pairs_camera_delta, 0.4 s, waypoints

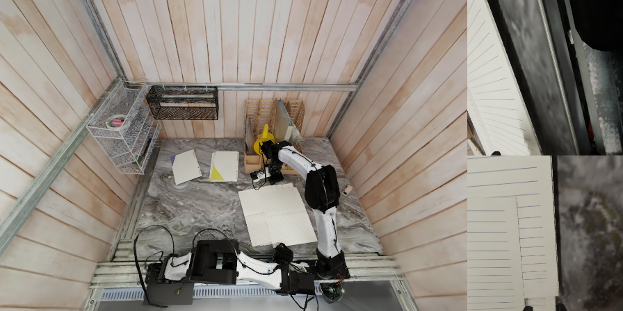R 196 137 960, 1 68 73, -15 -72 68, 16. L 199 403 784, 23 -11 97, -24 96 17, 55. Camera 884, 1 -63 -77

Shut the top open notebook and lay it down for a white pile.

R: position x=+4 y=+19 z=+8 rotation rx=-3.8 ry=+0.5 rz=-0.4 grip=-1 | L: position x=+0 y=+0 z=+0 rotation rx=+0.0 ry=+0.1 rz=+0.0 grip=+1
